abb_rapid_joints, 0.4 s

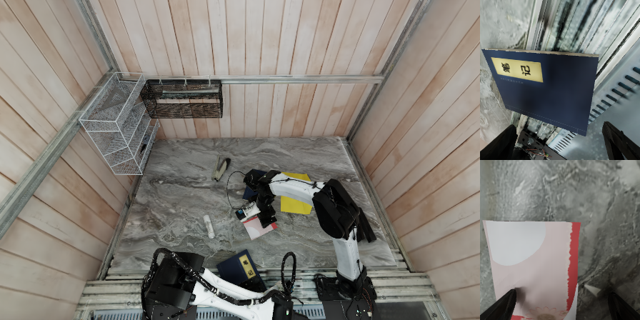R joints 43 120 87 -57 -8 -71, 271 -22 17, -10 11 -99, 92 39 -5, 92. L joints -106 106 77 -76 -17 -43, -28 28 71, 35 17 -92, -84 -38 -39, 87. Camera -126 63 876, 64 -1 -77, -2 -100 -1
T_ROB_R: MoveAbsJ [42.9,119.7,87.2,-56.5,-8.4,-70.6], vmax, fine, tool0;
T_ROB_R: g_MoveTo 92.1;
T_ROB_L: MoveAbsJ [-105.5,106.4,76.7,-76.0,-16.8,-42.9], vmax, fine, tool0;
T_ROB_L: g_MoveTo 87.3;

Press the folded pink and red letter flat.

T_ROB_R: MoveAbsJ [44.6,114.4,81.1,-52.7,-8.9,-68.6], vmax, fine, tool0;
T_ROB_R: g_MoveTo 93.1;
T_ROB_L: g_MoveTo 88.3;
